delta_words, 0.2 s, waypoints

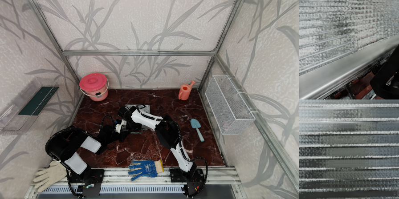R -99 825 402, 3 100 10, 100 -2 -2, 24. L -152 848 396, 71 45 55, 71 -48 -52, 12. Camera 886, 0 77 64, 100 0 0

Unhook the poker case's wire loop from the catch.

R left 2 up 3 tipleft 1 close 2 L right 1 down 2 near 2 tipnear 1 cw 1 close 12
